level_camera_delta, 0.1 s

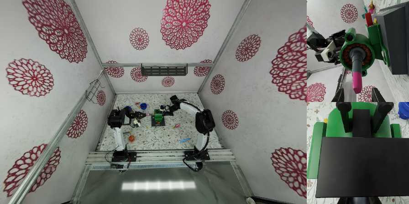R 108 770 494, -64 77 0, -5 -4 100, 22. L -89 776 483, 100 -1 5, -1 95 31, 35. Camera 878, 0 76 65, 100 0 0

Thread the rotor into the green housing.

R500500500500500500478 L513498505500498500499
